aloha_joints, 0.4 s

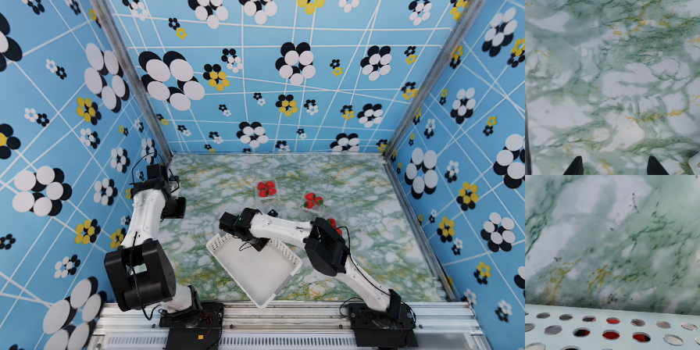R joints 64 142 120 -71 22 108, 264 88 25, 32 -21 -93, -68 -73 -7, 38. L joints 16 85 69 -59 0 14, 300 393 153, 25 8 -96, 4 -100 -7, 46. Camera -117 71 885, 63 1 -77, 0 -100 -1
[0.287, 1.477, 1.213, -1.027, 0.002, 0.250, 0.49, 1.116, 2.487, 2.101, -1.232, 0.386, 1.882, 0.41]

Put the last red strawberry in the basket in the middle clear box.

[0.287, 1.477, 1.213, -1.027, 0.002, 0.250, 0.49, 1.120, 2.487, 2.123, -1.252, 0.384, 1.885, 0.36]
